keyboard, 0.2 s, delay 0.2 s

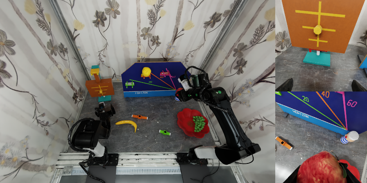R 288 572 446, -23 77 60, 91 -6 42, 60. L -252 795 476, -25 17 95, 96 -7 26, 95. Camera 912, 1 78 63, 100 -1 0

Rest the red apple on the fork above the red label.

R> a13 r4 w21 i2 e3 j1 x41
